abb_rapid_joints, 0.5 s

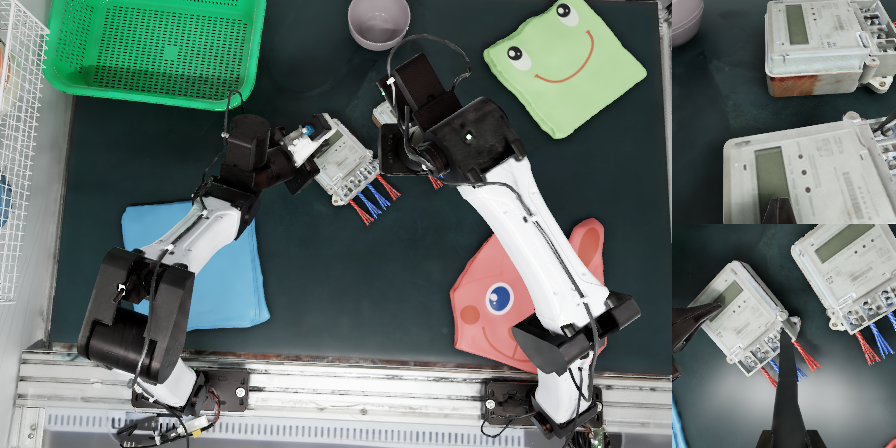R joints 35 127 137 -84 -1 32, 384 -25 208, 20 17 -97, 9 -98 -16, 18. L joints -16 112 56 15 31 26, 429 97 63, 49 -67 -56, -82 -58 -2, 0. Camera 175 59 940, 13 1 -99, 4 -100 0
T_ROB_R: MoveAbsJ [34.7,126.8,136.6,-84.4,-1.3,31.8], vmax, fine, tool0;
T_ROB_R: g_MoveTo 17.8;
T_ROB_L: MoveAbsJ [-15.6,111.7,55.6,15.2,30.7,25.7], vmax, fine, tool0;
T_ROB_L: g_MoveTo 0.0;

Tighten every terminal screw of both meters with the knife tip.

T_ROB_R: MoveAbsJ [34.3,125.7,133.4,-84.1,-2.2,106.7], vmax, fine, tool0;
T_ROB_R: g_MoveTo 0.0;
T_ROB_L: MoveAbsJ [-15.7,111.9,55.4,13.3,30.4,25.9], vmax, fine, tool0;
